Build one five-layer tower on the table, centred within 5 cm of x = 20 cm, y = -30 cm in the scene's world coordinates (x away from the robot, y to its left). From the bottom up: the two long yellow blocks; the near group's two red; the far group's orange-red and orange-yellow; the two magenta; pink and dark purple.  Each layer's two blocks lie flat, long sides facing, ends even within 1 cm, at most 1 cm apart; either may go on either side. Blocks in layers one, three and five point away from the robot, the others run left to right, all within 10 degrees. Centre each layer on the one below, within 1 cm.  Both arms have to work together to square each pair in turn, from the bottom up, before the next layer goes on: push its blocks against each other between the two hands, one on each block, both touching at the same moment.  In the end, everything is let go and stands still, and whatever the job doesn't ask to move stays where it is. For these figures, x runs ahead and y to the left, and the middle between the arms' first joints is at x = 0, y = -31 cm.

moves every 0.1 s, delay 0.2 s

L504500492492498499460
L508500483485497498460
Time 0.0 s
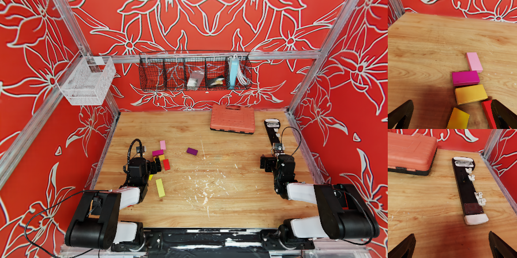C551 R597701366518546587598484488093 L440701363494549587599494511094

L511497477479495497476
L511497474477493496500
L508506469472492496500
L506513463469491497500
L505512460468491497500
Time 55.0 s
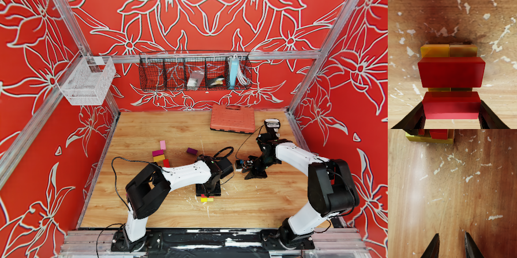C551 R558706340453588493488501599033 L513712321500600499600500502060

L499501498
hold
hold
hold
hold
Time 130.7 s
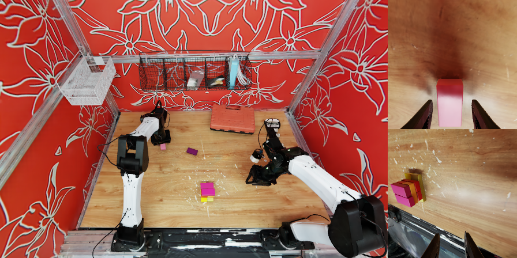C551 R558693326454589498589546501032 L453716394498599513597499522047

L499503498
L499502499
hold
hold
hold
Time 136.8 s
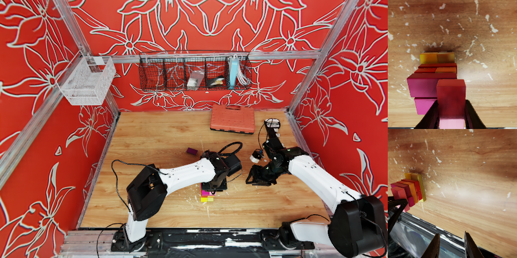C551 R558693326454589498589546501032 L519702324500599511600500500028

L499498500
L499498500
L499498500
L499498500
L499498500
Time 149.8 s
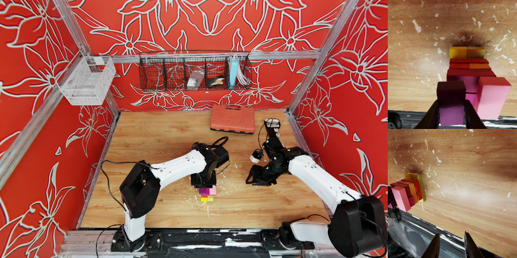C551 R558693326454589498589546501032 L507700324496600496600504502029

L503499500503500496490
L503498500503500496490
L502497499502500497490
L502496499502500497490
L502496499
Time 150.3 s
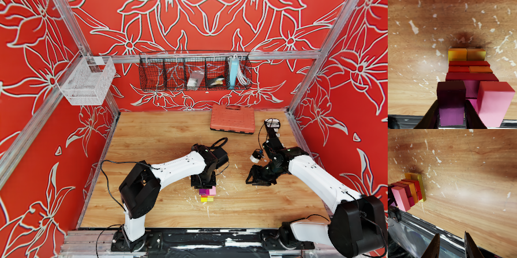C551 R558693326454589498589546501032 L507702324497600497600503502029

L502496499
L502496499
L502496499
L502496499
L502497499
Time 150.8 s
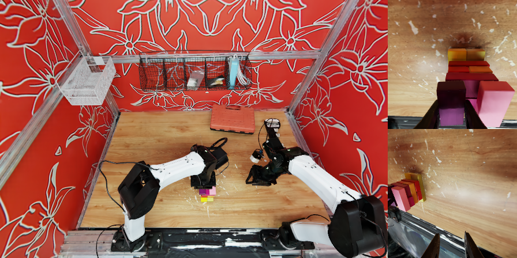C551 R558693326454589498589546501032 L507702324498600498600502502029

L501497500
L500497500
L500497500
L500497500
L500497500
L500498500
hold
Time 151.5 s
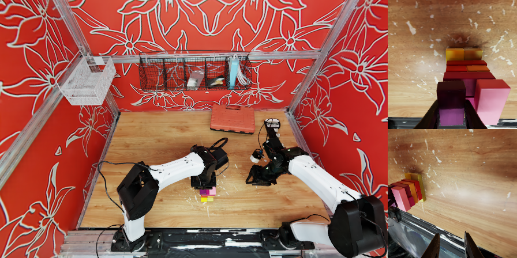C551 R558693326454589498589546501032 L508701324499600499600501501029

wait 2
L500498501500500500514
L500497501500500500507
R490501500505499495500 L500488501502500497500
R480503501511498490500 L500479500503500495500
R472504501515498486500 L500467500502500497500
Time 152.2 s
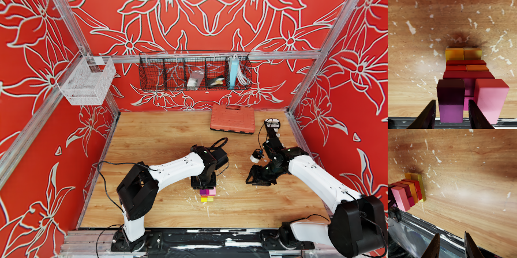C551 R558693326454589498589546501032 L508701324500600499600500501037

R472504506518501484500 L500463500499500501500
R475505511520505483500 L488475500498500504500
R475505514521507483500 L474491498497500505500
R475504515522509484500 L460508495495501507500
R475505517522510484500 L457512496496501506500
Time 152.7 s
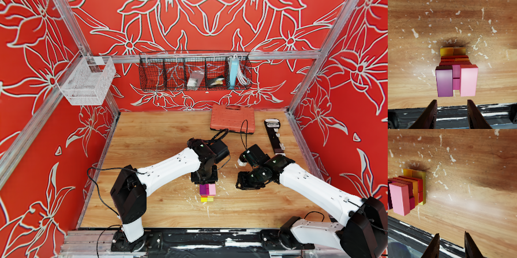C551 R546694322469594510594529516032 L509688325506600503600494501036

R476505519523511486500 L468517498497502504500
R477501521523511488500 L479521499498503503500
R479496521522510492500 L488522501499504502500
R482496520518509495500 L495521503500503500500
R486498518514507498500 L499517504
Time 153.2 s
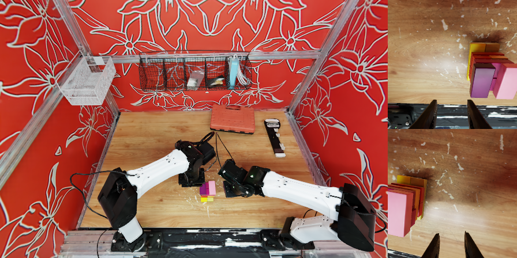C551 R537699322489595530598506519032 L496693323499600498600501503036

R489500515511506499500 L501514504
R489500513509505500500 L501513504
R488501510508503500500 L501513503
R487502509507503500500 L500514502
R487502509507502500500 L500514502
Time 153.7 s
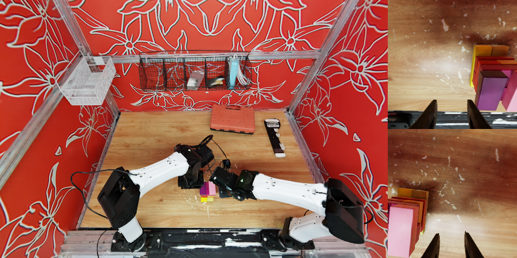C551 R533701324495592540599499514032 L495698323500600499600500503036

R489500509507502500500 L499513501
R491497509506502500500 L499510501
R493495508506502501500 L499509500499502502500
R493495508505502501500 L498509500499502502500
R493495507505502501500 L498508500498502502500
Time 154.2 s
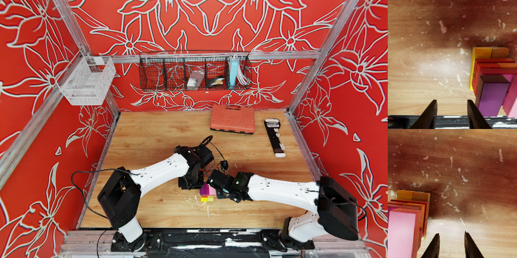C551 R532703325496591542599498513032 L496700324501600500600499503036

R493495507505501501500 L498508500498502502500
R494496506504501501500 L498508500498502502500
R497497505503501500500 L498507500
R499499503 L498506500
R499499501 L498503500
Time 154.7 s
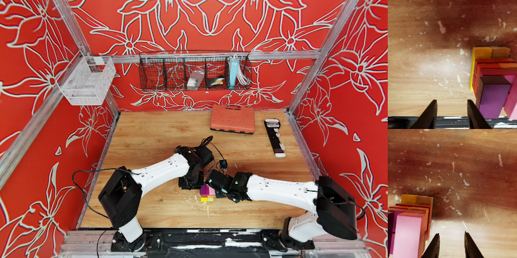C551 R530702326496589545599498512032 L496701324501600499600499501036

hold
hold
hold
R501501499
R501501499
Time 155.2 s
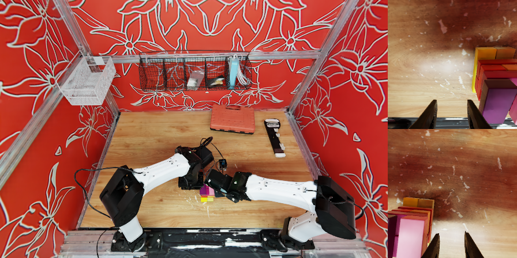C551 R530701327496589546599498511032 L495702324500600498600500500036

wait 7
R501501499500500500540 L500500500500500500540
R501500499500500500540 L500500500500499500540
R501501499500500500525 L500500500500499500534
R500501499500500500505 L500500500500500500513
R499500500 L502499500501500500507
R497500500 L504499501
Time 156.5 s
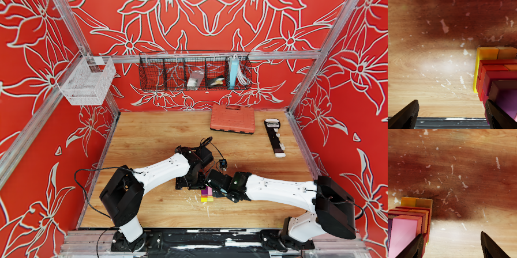C551 R531701327498589546599497511074 L495702324499600498600501501084

R497500500 L504499501
R497500500 L504499501
R497500500 L504499501
R498500500 L504499501
R500500500500500500500 L500500500500500500500
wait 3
R500499500500500500460 L500499500500500500460
R500499500500500500460 L500499500500500500460
R502491500501500502460 L498491499502500498478
R503483499502500504464 L496483497503500497500
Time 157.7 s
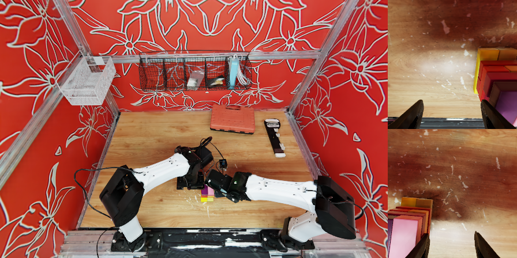C551 R530701327497589546599497511047 L495702324499600499600501501058

R503470500501500502473 L496469497501500499500
R504459500500500499495 L496458497500500501500
R515468499493499502500 L483462498
R530483497487498506500 L466472496
R544498494481496509500 L450483491497501504500
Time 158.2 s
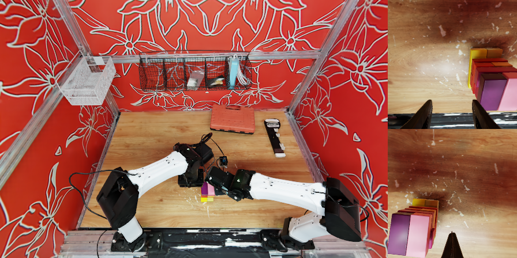C551 R528694327493588547599502512000 L497695326503600501600497501047

R547506491478495510500 L443486492497501504500
R540508488477492512540 L445487492498502503523
R532508485478491514540 L449489492498504503523
R521506484483491511540 L462491492498504503513
R518505483484491512531 L477494492498505502500
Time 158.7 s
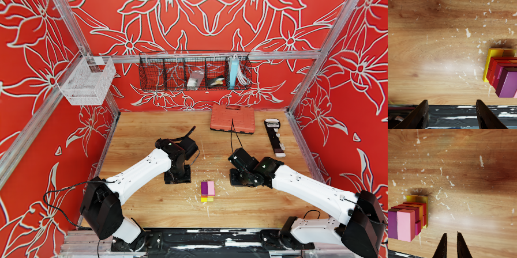C551 R543691330480593530598519506026 L481688326502600501600498505063

R517504484485492512524 L488497492498505502500
R520504486486494512509 L491499492498504502500
R514503486489494508500 L491498492498502502500
R509502484491494508500 L491498493
R508502485491495507500 L491498493
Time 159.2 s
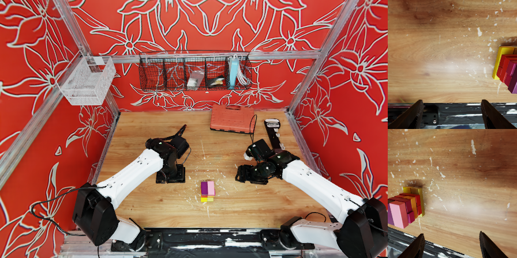C551 R552692329467593514594533503070 L476687326502600501600498502070

R511503488491497507500 L492498494
R511503488491497506500 L495498496
R509504487491497506500 L497499498
R509504487491497506500
R508503488491497506500
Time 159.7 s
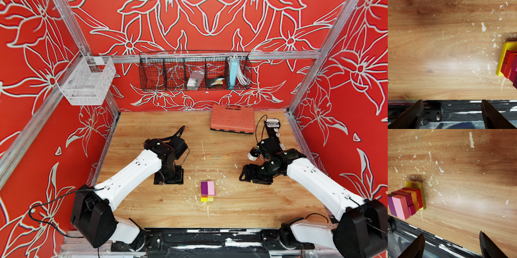C551 R556692329459591507591541503070 L474687324501600499600499501070

R506503488492497505500
R502502488493497503500
R500500489495497503500
R500500491496498502500
R500500492496498502500
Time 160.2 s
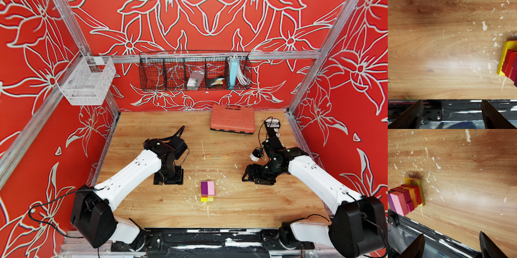C551 R558693328455589502589545501070 L474687323500600499600500501070

R501500492496499502500
R501500493497499501500
R500500495
R500500497
hold
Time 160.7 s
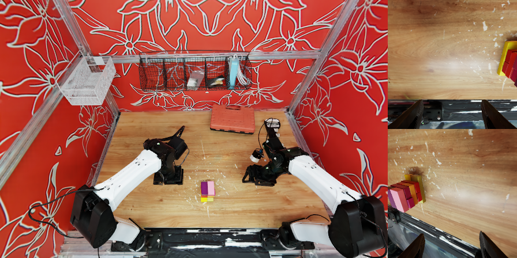C551 R558693326454589499589546501070 L474687324500600499600500501070

hold
hold
hold
hold
hold
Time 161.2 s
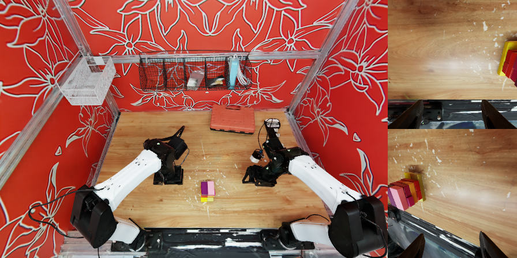C551 R558693326454589498589546501070 L474687324500600499600500501070

hold
hold
hold
hold
hold
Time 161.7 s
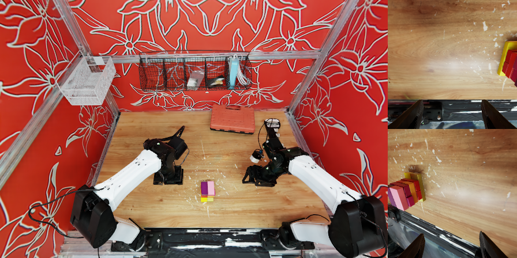C551 R558693326454589498589546501070 L474687324500600499600500501070

hold
hold
hold
hold
hold
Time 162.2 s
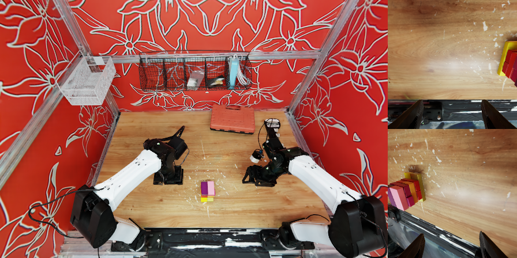C551 R558693326454589498589546501070 L474687324500600499600500501070

done
